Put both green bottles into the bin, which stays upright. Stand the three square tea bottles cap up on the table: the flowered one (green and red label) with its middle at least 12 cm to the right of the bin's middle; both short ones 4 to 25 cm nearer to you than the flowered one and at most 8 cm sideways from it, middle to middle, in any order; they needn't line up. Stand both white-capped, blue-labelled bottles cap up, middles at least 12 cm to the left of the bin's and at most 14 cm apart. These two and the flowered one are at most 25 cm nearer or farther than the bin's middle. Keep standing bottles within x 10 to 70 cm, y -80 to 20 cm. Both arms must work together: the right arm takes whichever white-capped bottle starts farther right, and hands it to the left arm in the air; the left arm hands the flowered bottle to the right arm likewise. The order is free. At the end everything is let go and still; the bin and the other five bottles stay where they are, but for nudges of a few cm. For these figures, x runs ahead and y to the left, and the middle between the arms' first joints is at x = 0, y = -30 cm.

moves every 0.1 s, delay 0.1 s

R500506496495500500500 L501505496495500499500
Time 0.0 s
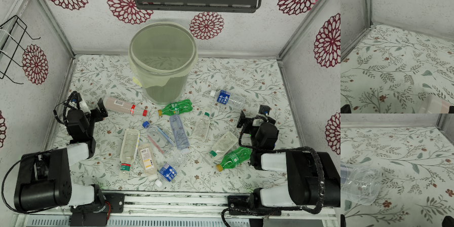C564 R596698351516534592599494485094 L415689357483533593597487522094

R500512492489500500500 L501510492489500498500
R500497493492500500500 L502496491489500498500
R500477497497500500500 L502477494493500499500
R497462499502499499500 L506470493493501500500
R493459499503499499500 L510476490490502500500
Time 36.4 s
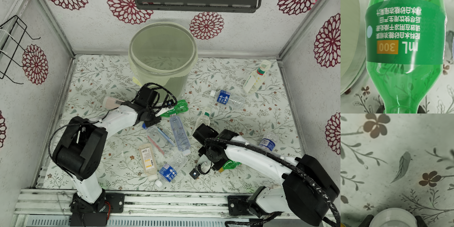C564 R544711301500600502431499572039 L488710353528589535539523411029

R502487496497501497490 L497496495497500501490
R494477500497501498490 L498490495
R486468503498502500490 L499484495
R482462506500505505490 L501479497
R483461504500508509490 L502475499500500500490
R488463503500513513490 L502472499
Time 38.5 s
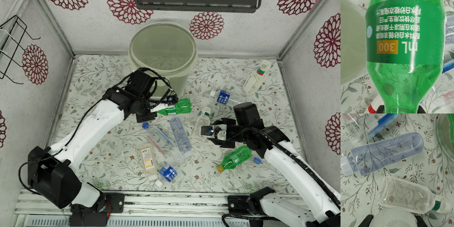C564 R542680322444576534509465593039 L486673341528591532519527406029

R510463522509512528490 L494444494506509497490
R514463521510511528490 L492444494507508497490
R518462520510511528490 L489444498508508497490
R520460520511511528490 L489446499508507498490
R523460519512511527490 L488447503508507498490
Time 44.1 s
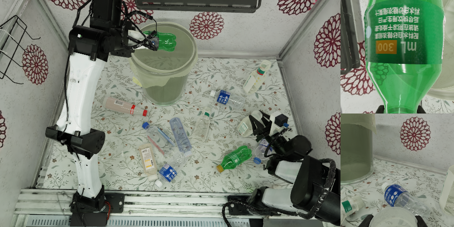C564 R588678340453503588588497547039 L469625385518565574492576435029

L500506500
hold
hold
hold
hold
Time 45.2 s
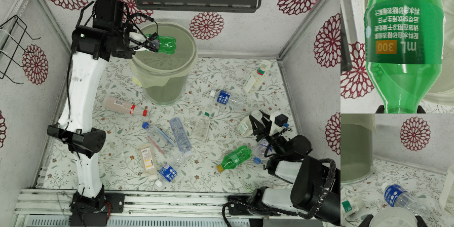C564 R588678340453503588588497547039 L470628385518568571491573432029

R497504498498497501525 L501499506503501507490
R494510497495495503500 L503502509504502509490
R494512487492493505500 L506507512504503511490
R495512478489491507500 L508516514502503513490
R502503469491493507500 L512519515501504514490
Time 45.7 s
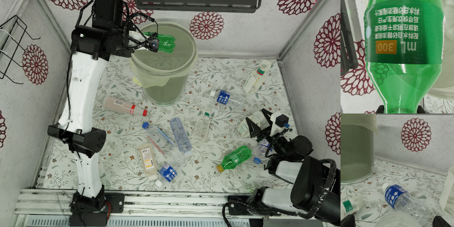C564 R589677339452503588588497548076 L469627387515566574487575435029

R505496463494494506500 L513520517501504514490
R503499467494494506500 L510517515501503512490
R506500472493497507500 L508516513502503513490
R511499475492501508500 L509513512502503513490
R512500485488504509500 L511514514503503514490
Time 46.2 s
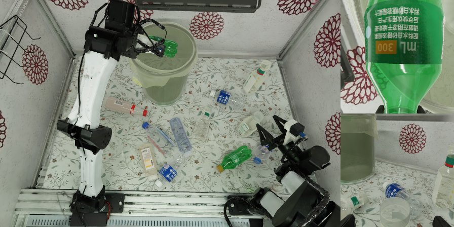C564 R595671329455502589589498545076 L472633391510567574475573437029

R509502496485505511500 L513516515503504514490
R499504515479502514500 L512520515502504515490
R493507526474502516500 L512521516502504515490
R485509535471501514500 L512523517502503515490
R483512537469503512500 L513524517501503515490
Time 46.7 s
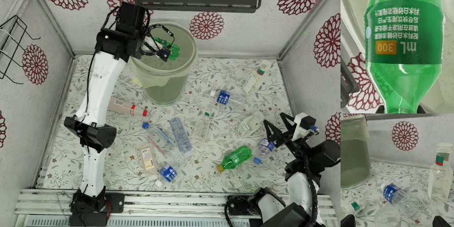C564 R597664332458510590591509541076 L476636394506565576462572441029

R488518526473504510500 L510520514501502512490
R486520524472505508500 L510519514501503512490
R483518525470505506500 L509518511501503513490
R483514521475503505500 L508513510502502511490
R482513520475504503500 L511516511501503512490
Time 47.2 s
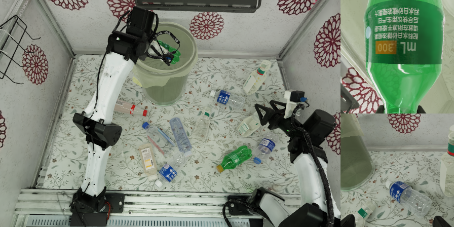C564 R591663344458529586590525536076 L479641398501565576453568443029

R479517518472506503500 L512520512501503513490
R468517519469505502500 L513525513500503514490
R466518516468506500500 L513531511498503515490
R468525509467508498500 L512530510498503514490
R470530504467509497500 L511528509498503513490
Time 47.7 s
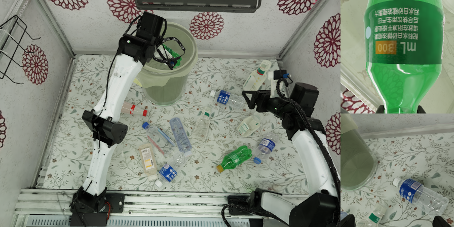C564 R579661356459553575591534526076 L483648401497565576442561446029

R472533498467509496500 L509527508498503511490
R473533495467509494500 L507527508498503510490
R475533493468509493500 L506530508497502509490
R476533490468510492500 L505534509496502509490
R478535487468510491500 L504540511495501508490
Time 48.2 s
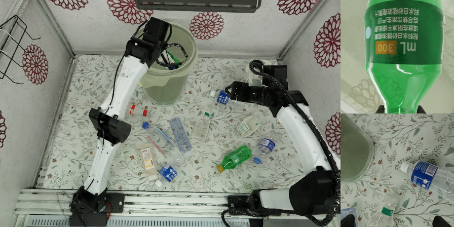C564 R566667360468576556594534508076 L485656403494566575436555446029

R479535484468510490500 L503545512494501507490
R481536482469511489500 L501542512495500506490
R482537479469511489500 L500536511497499504490
R483537476470511488500 L501529510498500503490
R485537474471511487500 L500527509498499503490
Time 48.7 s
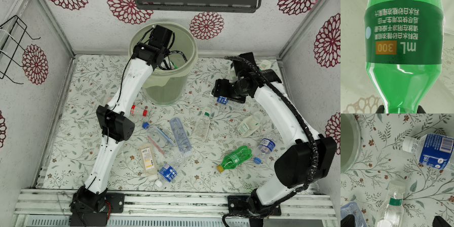C564 R556675360479591535596526492076 L487669406492571570433548443029

R492529476477509489500 L499525507498499503490
R494526477480507490500 L497524505497499504490
R495523480482506490500 L497519504498499504490
R492522483483505491500 L497516503498499503490
R492522483484504492500 L497515503498499503490
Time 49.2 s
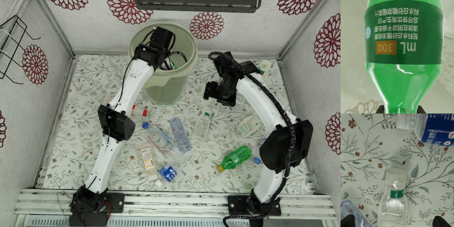C564 R549683357491598515597512478076 L487672408492571570433548444029

R495520483486503493500 L497516502498500504526
R497517484488502493500 L497515502498500503526
R496515486490501494500 L497509501499500503518
R495516488490501494500 L498502501
R495517488490500494500 L499493501
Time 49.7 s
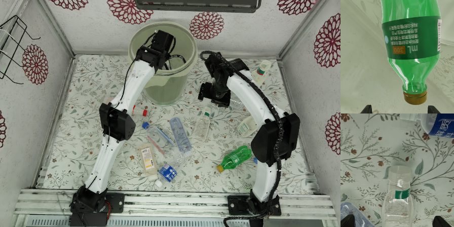C564 R546686357494599508596508475076 L487678408490573568432545442053

R496517489490500494500 L500492500
R498515487491500495500 L500493500
R500512486492500495500 L500494499
R502510486493500496500 L500494499
R502510486493500496500 L500494499
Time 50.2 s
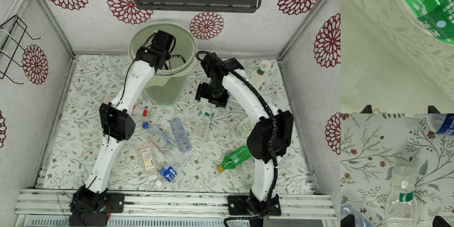C564 R544688357496600506596506474076 L487677409489572569431545443053

R502510486493500496500 L500495498
R502510486493500496500 L500495499
R502510488493500496500 L500495499
R502509490494500497500 L500494499
R502508494496500498500 L500494499
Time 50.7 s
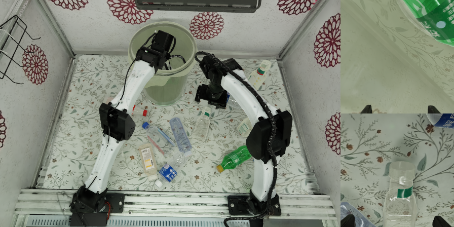C564 R544689355498600502597503474076 L487678409489572569431545443053

R501503497 L500495499
L500495499
L500497499
L500498499
hold
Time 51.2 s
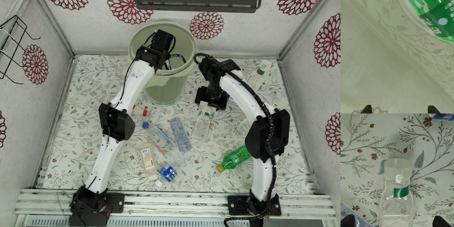C564 R544691354499600499597500474076 L487676409489571569432545443053

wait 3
R500498501
hold
hold
R497509508503501501500 L500497497
R495519514506503502500 L499493495499500501500
R497532512505504502500 L500479492501500500500
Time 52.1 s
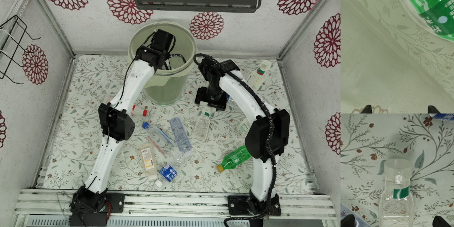C564 R544693354499600499596500474076 L486675408489571569432545443053

R498538510504503501500 L502467490504500499500
R498536507503502501500 L505463488505500498500
R498533507503502501500 L505460487506499496500
R498523507 L506471490504499497500
R498518505501501500500 L506475491504499495500
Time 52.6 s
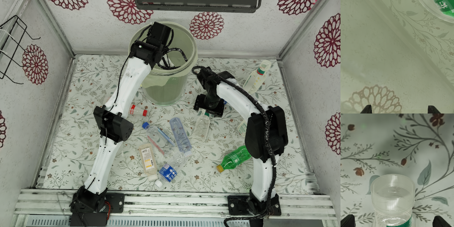C564 R545706353500600499596500471076 L485661405491567573433551445053

R499516504 L506479492503498493500
R500514502 L501478491502497490500
R500512501 L499471491503496487500
R499508503 L498466493505495484500
R499506504 L499466494506494483500
